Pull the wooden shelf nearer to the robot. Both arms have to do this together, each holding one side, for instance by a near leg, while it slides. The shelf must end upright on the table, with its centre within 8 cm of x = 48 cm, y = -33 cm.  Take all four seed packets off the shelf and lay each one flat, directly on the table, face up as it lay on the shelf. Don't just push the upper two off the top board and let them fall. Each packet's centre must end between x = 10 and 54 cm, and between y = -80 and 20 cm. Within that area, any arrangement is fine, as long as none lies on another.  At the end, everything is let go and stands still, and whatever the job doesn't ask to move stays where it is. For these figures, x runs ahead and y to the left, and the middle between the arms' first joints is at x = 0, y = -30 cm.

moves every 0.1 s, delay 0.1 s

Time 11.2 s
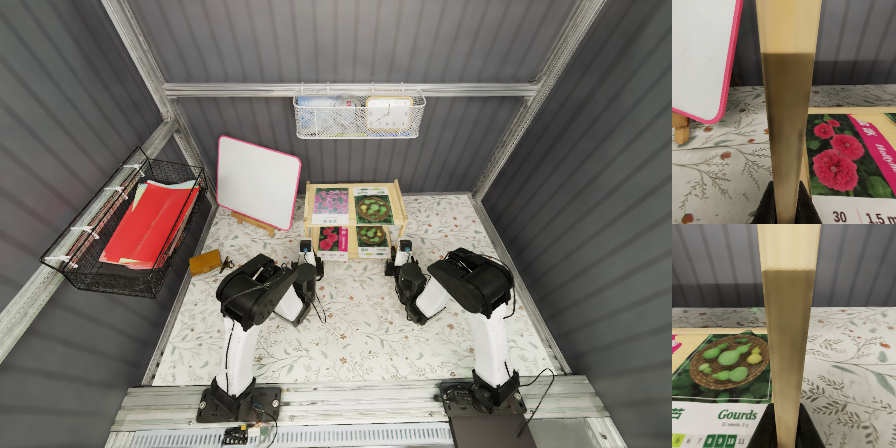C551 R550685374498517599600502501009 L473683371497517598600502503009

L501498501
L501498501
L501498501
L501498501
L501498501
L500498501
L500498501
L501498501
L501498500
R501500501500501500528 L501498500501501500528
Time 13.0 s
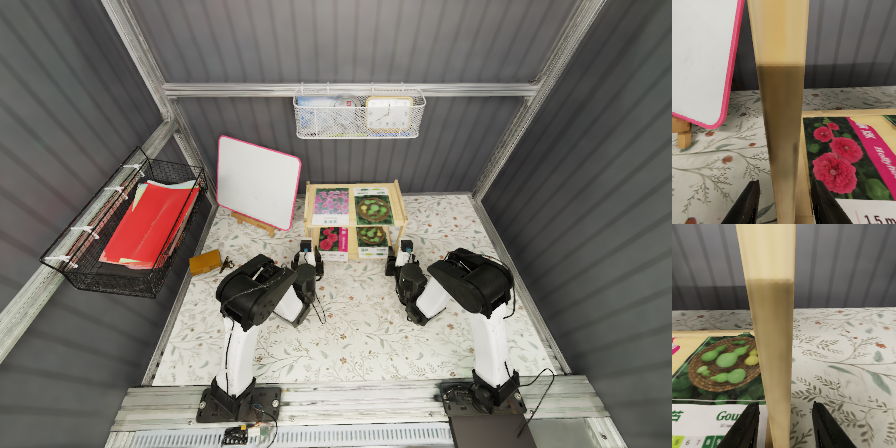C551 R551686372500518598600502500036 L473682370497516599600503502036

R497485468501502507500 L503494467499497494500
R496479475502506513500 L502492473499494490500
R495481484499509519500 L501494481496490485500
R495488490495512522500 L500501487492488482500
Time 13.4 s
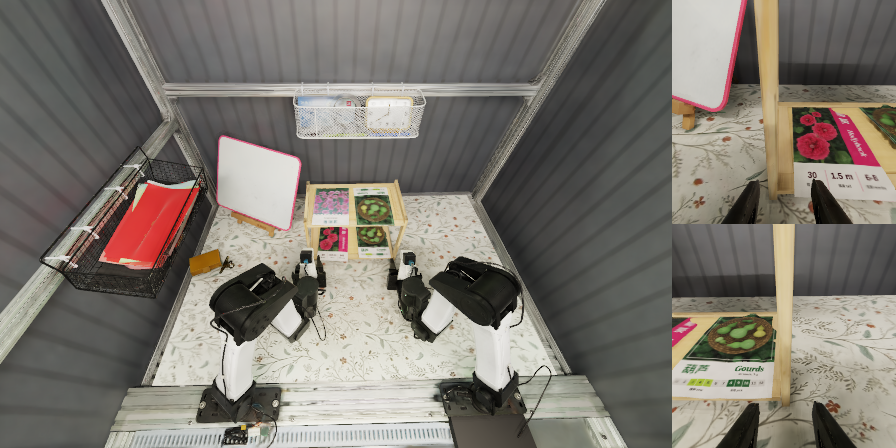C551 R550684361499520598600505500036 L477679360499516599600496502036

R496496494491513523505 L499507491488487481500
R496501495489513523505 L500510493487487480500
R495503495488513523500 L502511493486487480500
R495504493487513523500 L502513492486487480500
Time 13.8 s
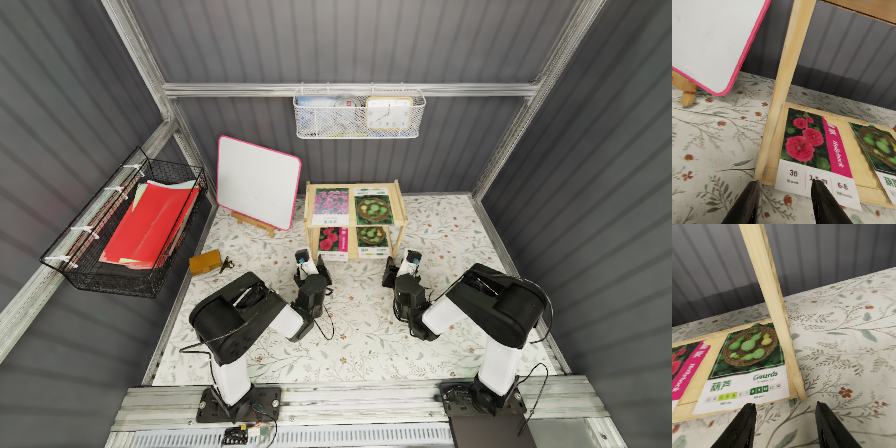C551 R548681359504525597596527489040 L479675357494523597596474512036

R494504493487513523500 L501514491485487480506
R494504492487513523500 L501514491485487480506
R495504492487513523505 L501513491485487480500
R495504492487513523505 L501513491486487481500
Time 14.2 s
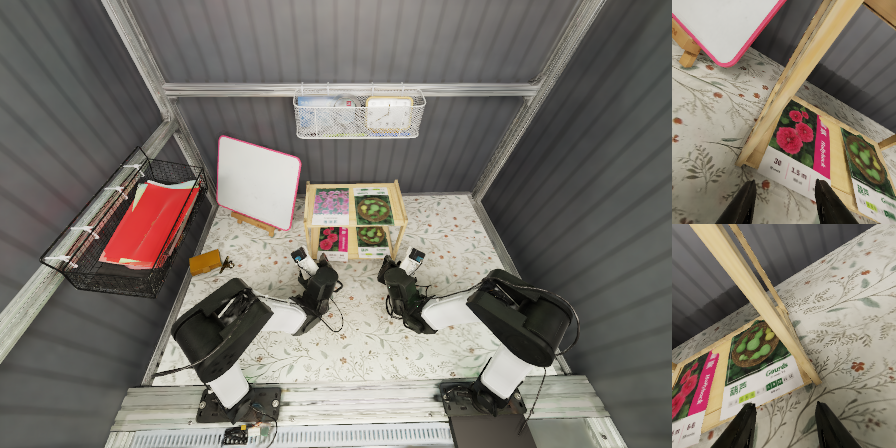C551 R545680358507537593585547475042 L482675356492534594585453525042

R495505493487513523500 L501514492486487481500
R494506495487513523500 L501516493486487481500
R492508497487512523500 L503517495486488480500
R491508499487512524500 L504517497486489479500
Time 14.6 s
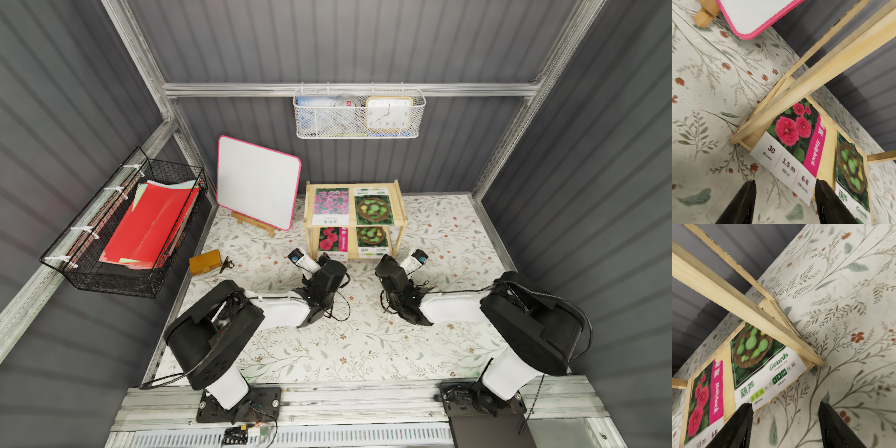C551 R543681358509548587568561460045 L484676356490545589568438539042

R491510501488512524500 L505519500486489479500
R492512503487511524500 L505522502486489479500
R492516504487511524500 L504525504485489480500
R492519505486511523500 L503531504484490481500
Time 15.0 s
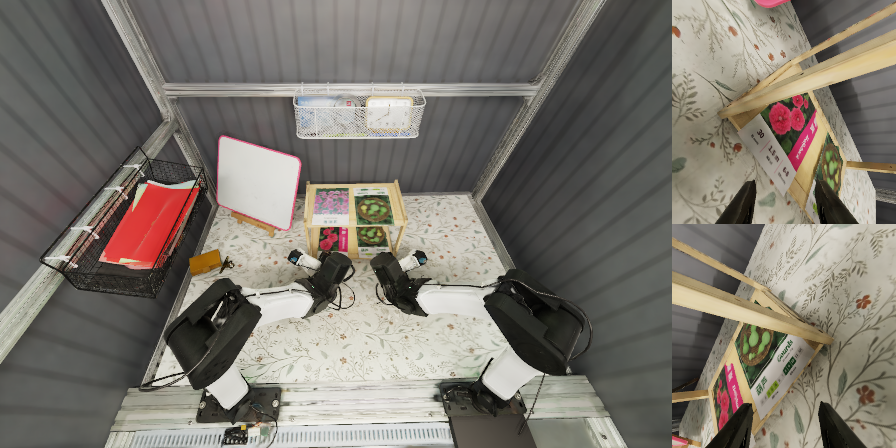C551 R539682359505557582546572448045 L487676358494554584546427550042

R494517501489508516500 L500529500486493488500
R493515501489507515500 L501528499487494489500
R494513501490507514500 L502525499488494489500
R494512504490507515500 L502524502488494489500
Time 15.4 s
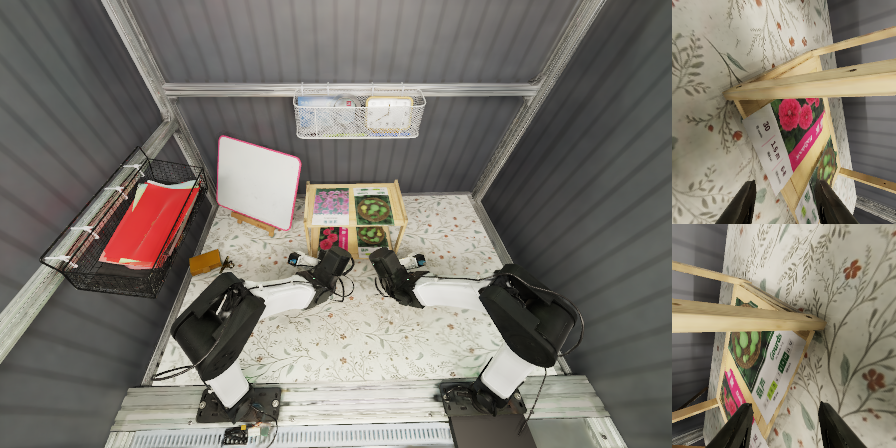C551 R537686360501564577528574438045 L489680360499562579528425560042

R496510502492505510500 L500521500490495493500
R496510501493504509500 L500521499490496494500
R494510501493504510500 L500522499490496494500
R494510503492505511500 L500522501490495492500
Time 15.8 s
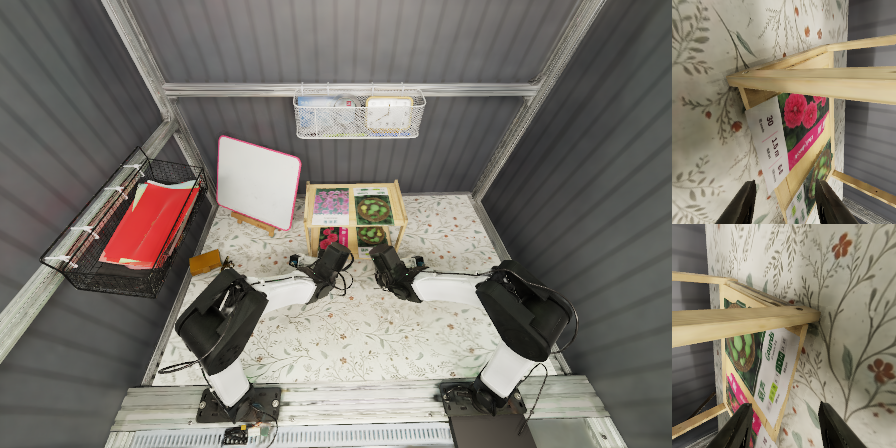C551 R536688362497568573516573433045 L490681361503566575516425564042

R495509503492505511500 L500522501490495493500
R496507502494504508500 L499520499491496496500
R497506499495502504500 L498518497493498499500
R498506498496501502500 L497517496494499502500
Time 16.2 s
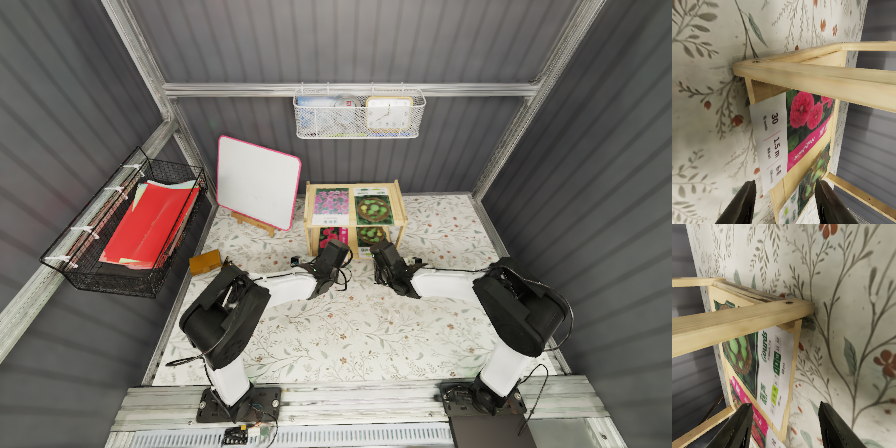C551 R535689363493570571506571430045 L491683362506568573506427568042

R499505499496500500500 L495516496494500503500
R499504499497500500500 L495516496494500504500
R499504499497500499500 L495516496494500504500
R500503499 L496514497495500503500
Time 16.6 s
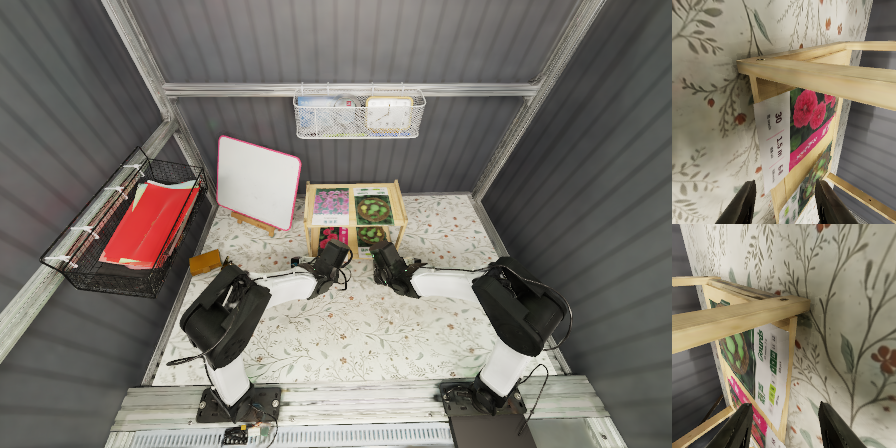C551 R534690363493571570504570429045 L491684362506569572506428569042

R501503499 L497509498497500502500
R501502499 L498503499
hold
hold
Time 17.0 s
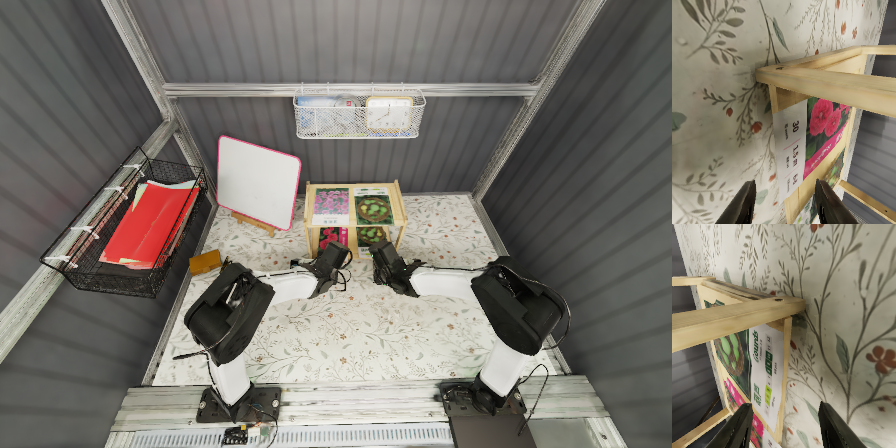C551 R534691362493573569505569428045 L490687361504572569507431572042

hold
hold
R497502505 L499507503500499499500
R493505510 L498514506499498499500
R494509516 L498518513
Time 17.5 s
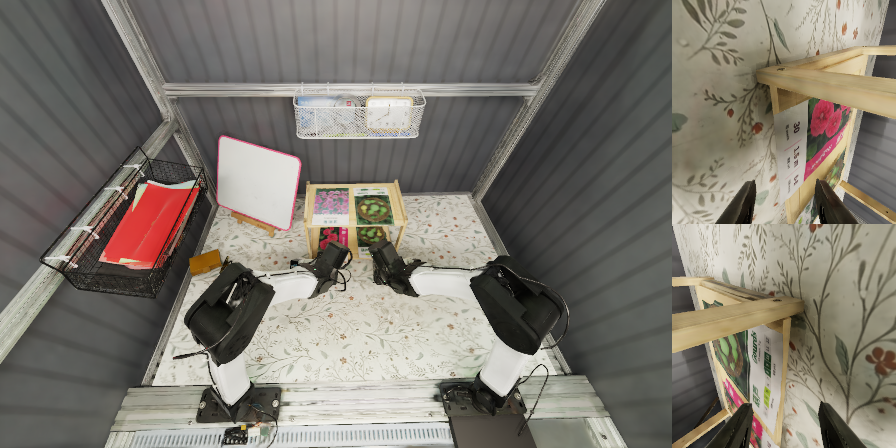C551 R534691363494573568505569427045 L490688361504572569507431572042

R496511520 L500517519
R498509521 L502509522
R497505522 L504504523503501498500
R496502515502497501500 L504503515503502498500
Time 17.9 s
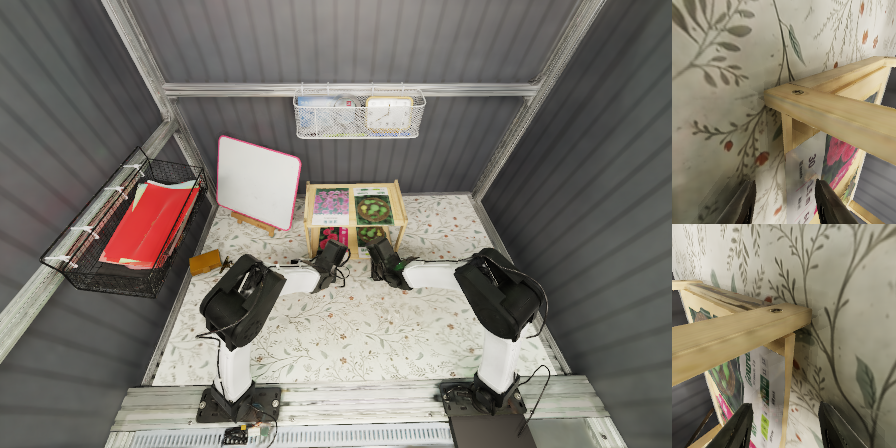C551 R534696368495574567504567426045 L489694366502574567505433574042

R497505507501497500500 L504505508
R498505502501497499500 L503504503
R498505500500497499500 L502504501
R499505499500497499483 L501504500500501501483
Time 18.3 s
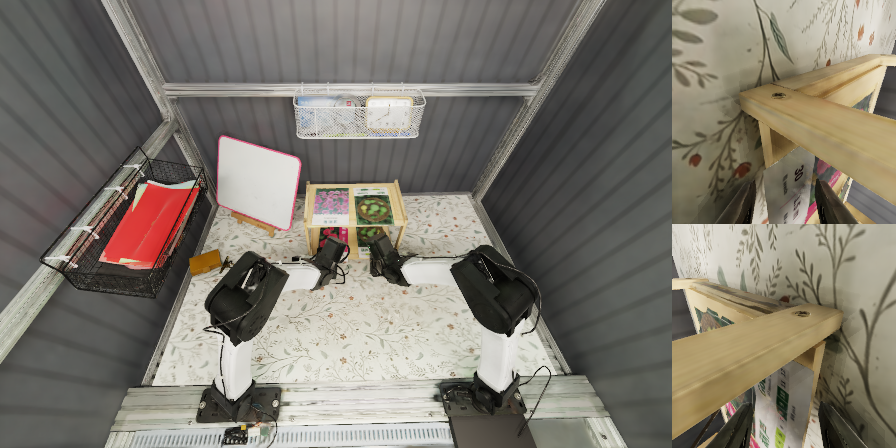C551 R533696372494573568503569427045 L490695370504573569504431573042

R499505498500498499483 L500504499500501501483
R499504499500498499491 L500505499499501501491
R500506496499498498500 L500507496498502502500
R500506497499498498500 L500507496
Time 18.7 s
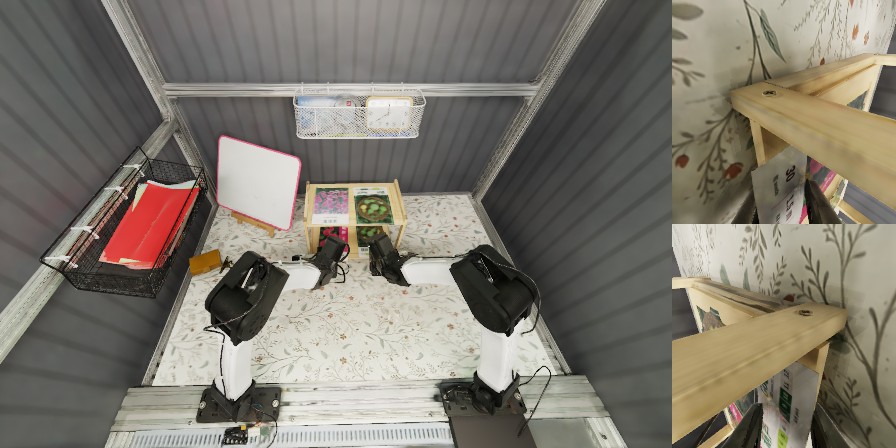C551 R533696372493572569502569428031 L490694370504572570503430572027

R500506497499498498500 L500507496
R501505492499498498500 L500506491
R501505487 L500506488
R502505485 L498506486
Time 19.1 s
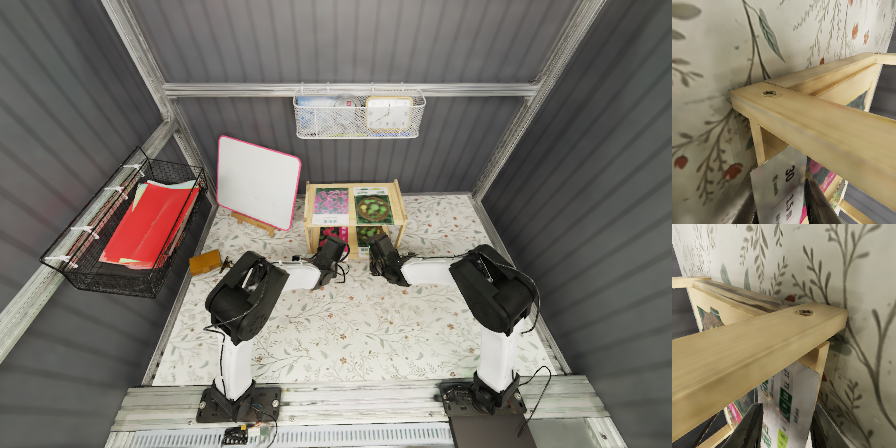C551 R533696373493571570503570429031 L490694371504571570503430571027

R503505482497499498500 L497506484
R502505480496499498500 L497506482497500502500
R502504478496499498500 L497506480496500502500
R503505476495500498500 L497506478495500502500
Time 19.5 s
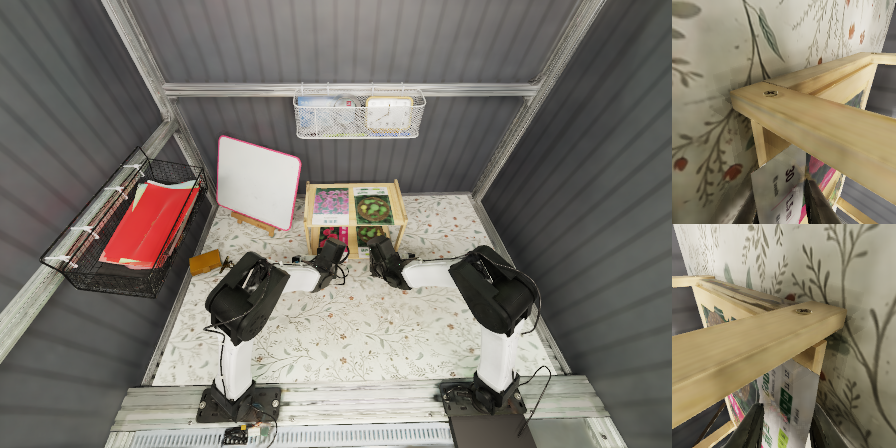C551 R532696372492569572503572431029 L490694370505569572503428569026

R503505477495500498500 L497506478495500502500
R504505481495500498500 L497507480495500501500
R504505483495501498500 L496506483495500501500
R504505485495501498500 L496506484494500501500
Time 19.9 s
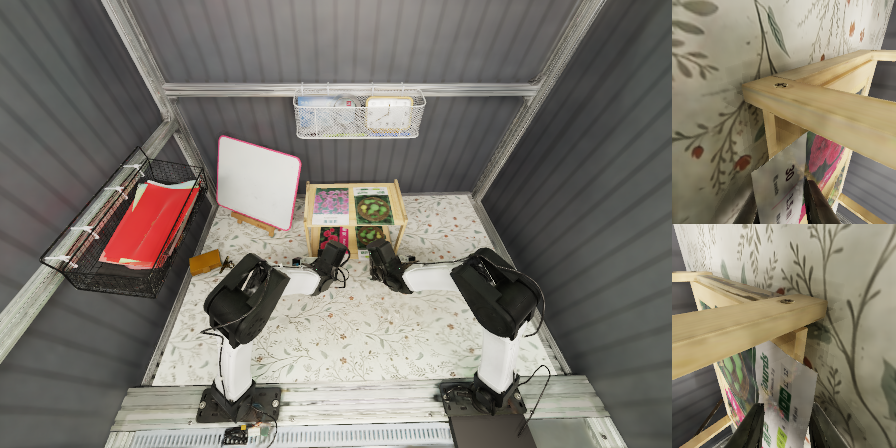C551 R532696369491569572504572431029 L490694368505569573504427569026

R504505485495501498500 L496506485494500501500
R504505485495501498500 L496506485494500501500
R504504485495501499500 L496506486495499501500
R504505487495501499500 L496506490496499502500
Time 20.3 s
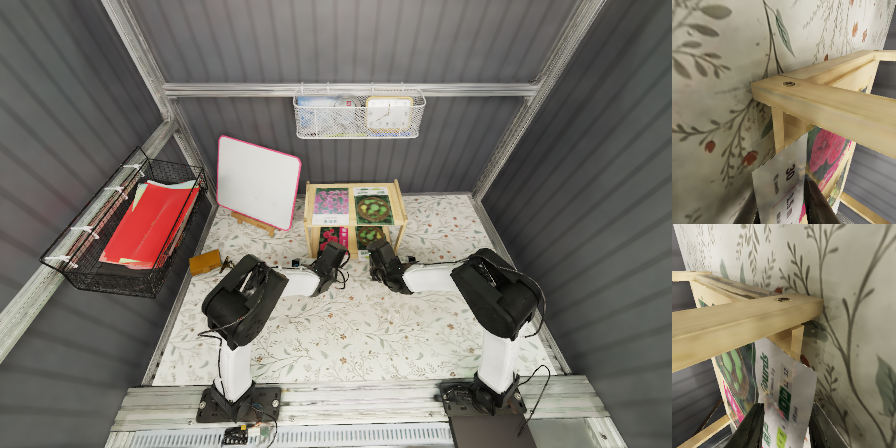C551 R532696368492569572504572431029 L490694367505570572504428570026

R504505491496501499500 L497506493497499502500
R504505495497501499500 L497506496497500502500
R503505496 L497506496
R503504497 L497506497
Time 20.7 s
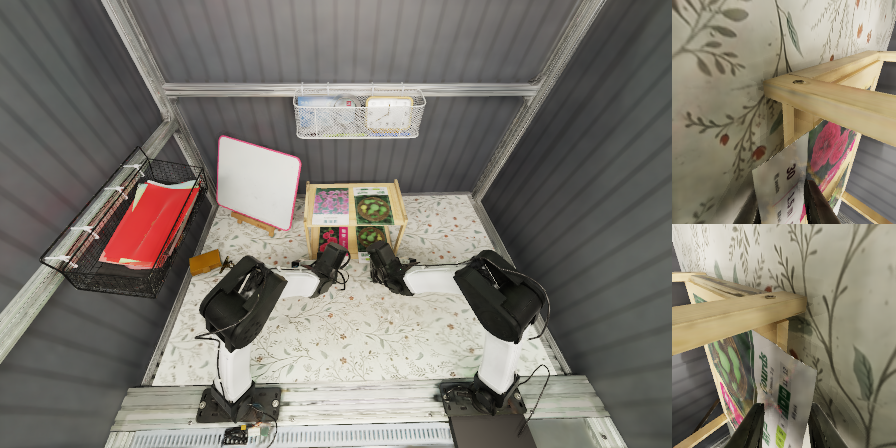C551 R532696366492571570504571429029 L490694365505571571503429571026

R503504497 L498505497
R503504498 L498505497
R502504498 L498505497
R502504498 L498505497
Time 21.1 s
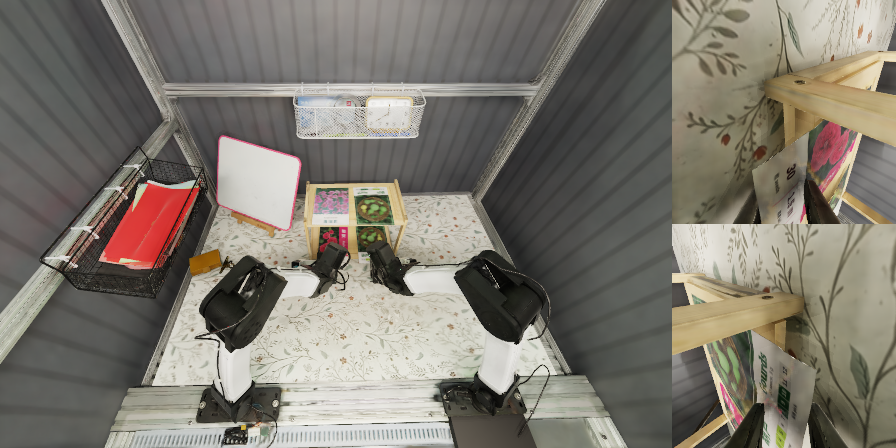C551 R532696366492571570503570429029 L490694365505571570503429571026

R502504498 L498505498
R502504498 L498505498
R502504498 L498505498
R502504498 L498505498
R502504498 L498504498
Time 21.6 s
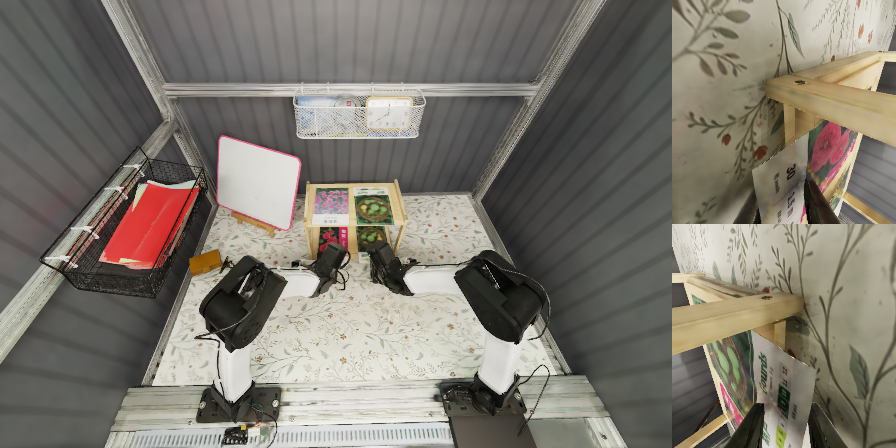C551 R533696366492571570503570429029 L490694365504571570504430571026

R502503498 L498504498
R502503499 L498504498
R502503499 L498504498
R502503499 L498504498
R502503499 L498504498
R502503499499500499515 L498504498499500501518
R501503499499500499515 L498504498499500501518
R501501501500500499508 L499502501500500500510
L499502501
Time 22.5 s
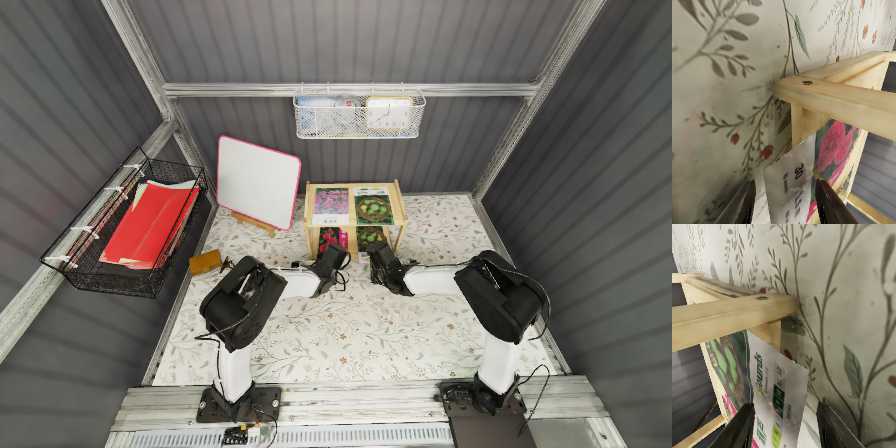C551 R533696366493572570504570429042 L490694364504572569505431572042

L499502501
hold
R499500501507499501500 L500500502508500499500
R498498502514499501500 L502498503515500499500
R498496505521500502493 L502497504521500499493
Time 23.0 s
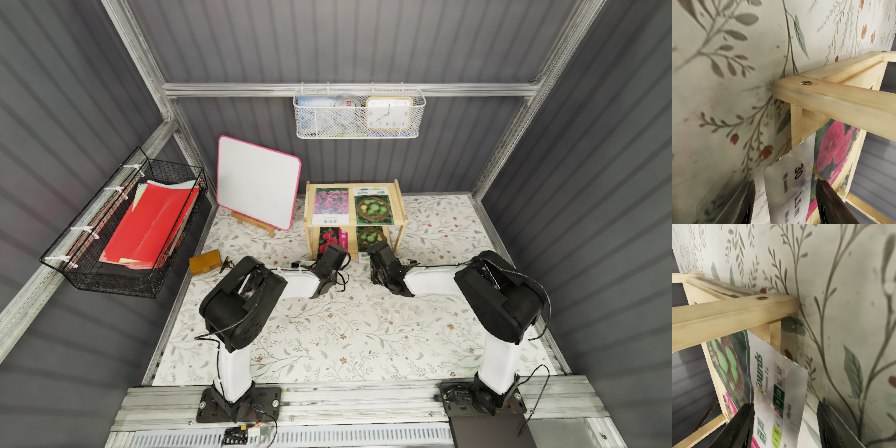C551 R533696365492570571503572430043 L490694364504570571504429570043

R496494507524500502493 L503495506524500499493
R496493510526500502493 L504492509527500498492
R495490513527500503500 L505489512529500498500
R494489513521500503500 L505489513522500497500
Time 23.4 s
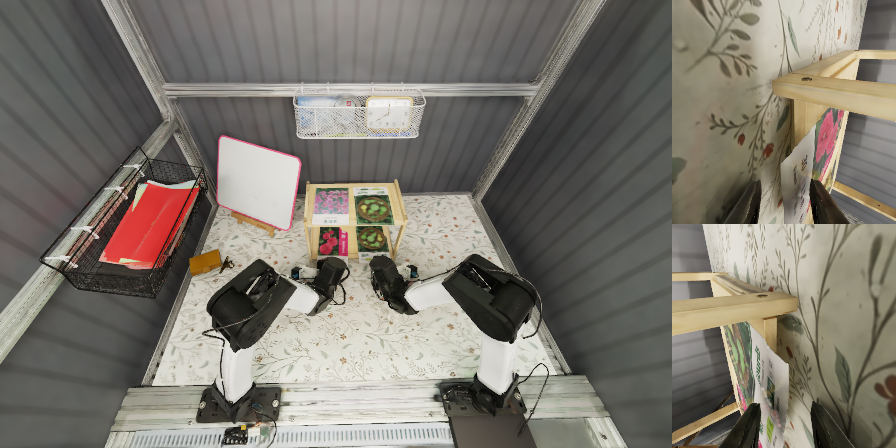C551 R533696364491554584503584446033 L490695363504555584505416554033

R494489511514499503500 L504489511515501497500
R494490509508499502500 L504489509509501498500
R494491508506499502500 L504490508507501498500
R494491508506499502500 L504490508506500498500
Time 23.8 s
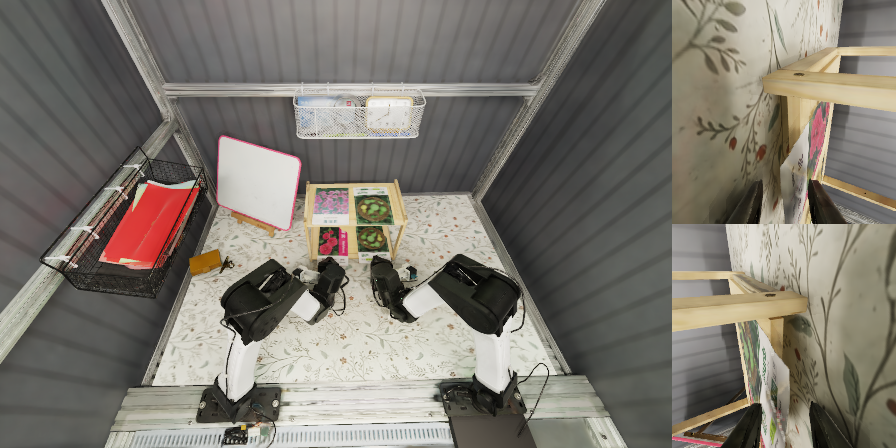C551 R533696365491545589503589455032 L490695364505545589505411545032

R494491508505499502500 L504490508506500497500
R494491507505500502500 L504490507506500497500
R494491507504500502500 L503490508506500497500
R495491507504500502500 L504490507505500497500
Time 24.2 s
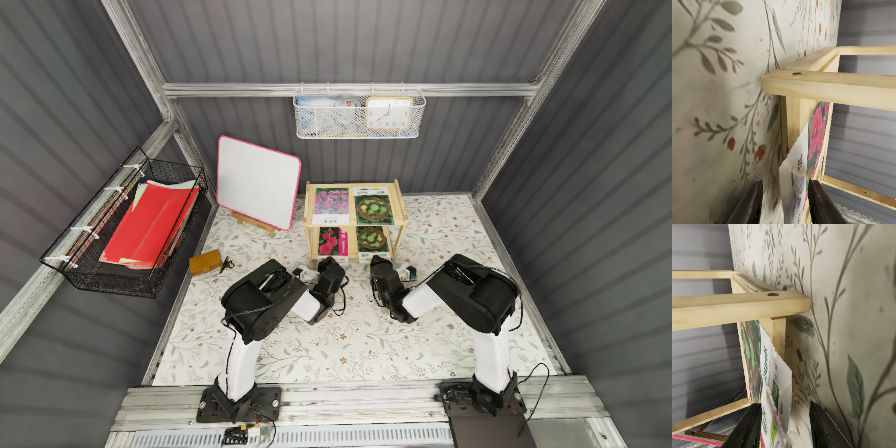C551 R532696366491544589503590456032 L491695364505545589506411544032

R496491506503500502500 L503490506505500497500
R496491505503500503500 L503490506504500497500
R496492504503500502500 L503492505504500497500
R497493504502500502500 L502492505503500498500
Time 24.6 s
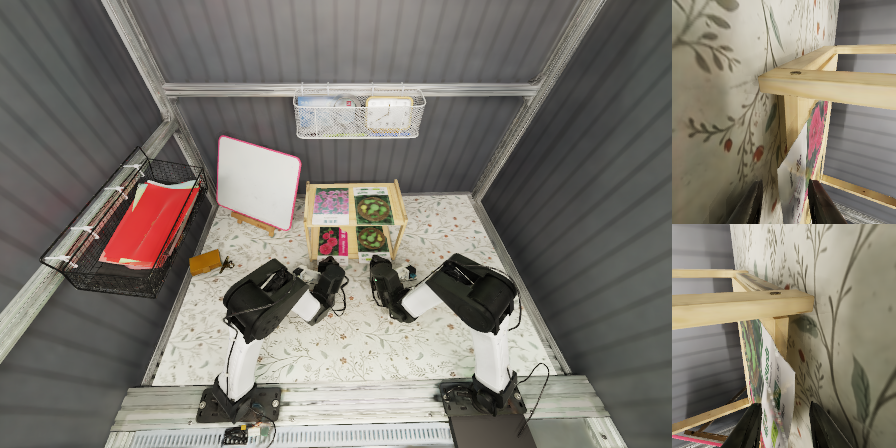C551 R532696366491544590504590457032 L491695364505544590506410543032

R498493503502500502500 L502492505503500498500
R498493503502500502500 L502492504503500498500
R498494502502500502500 L502492504503500498500
R498494502502500502500 L502492504502499498500
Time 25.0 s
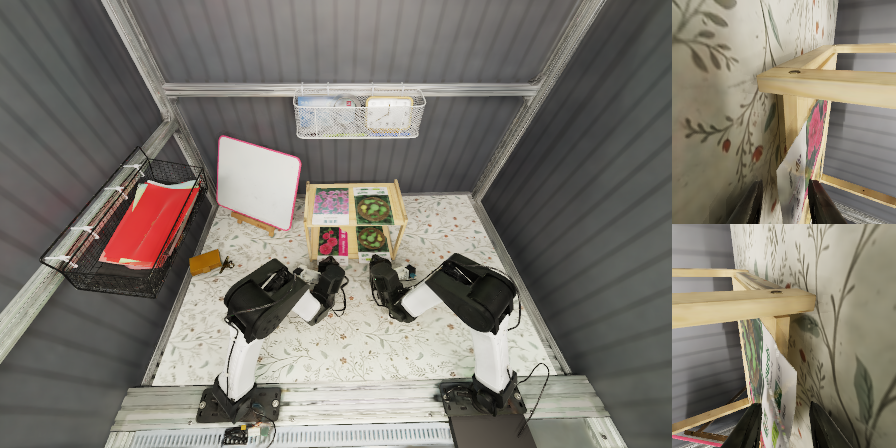C551 R532696366491543590504590457032 L491695364506543590506410543032

R498494503502500502500 L501492504502499498500
R498494502502500502500 L502493503502500498500
R498494502502500502500 L502493503502500498500
R498494502 L501493502502500498500
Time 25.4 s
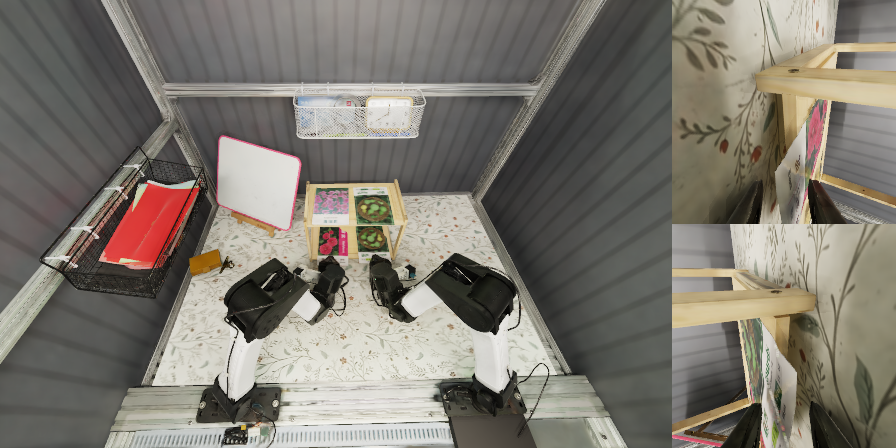C551 R532696366491544590504590457032 L491695365506543590506410543032

R498494502 L501493502502499498500
R498494502 L501493502502499498500
R499494502 L501493502502499498500
R499495503 L501494502
R499495502 L501494502
R499495502 L501494502
R499496502 L501494502
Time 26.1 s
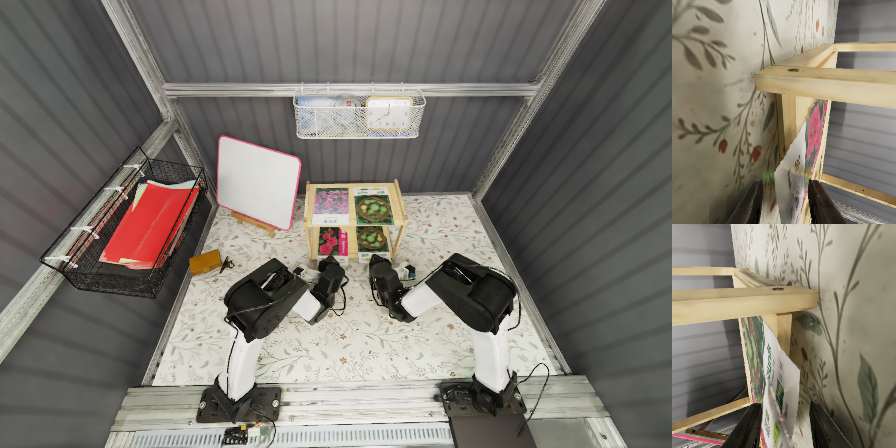C551 R531696367490543590503590457032 L491695365506543590505410543032

R500497502 L501494502
R500497501 L500495501
L500496501
L500496501
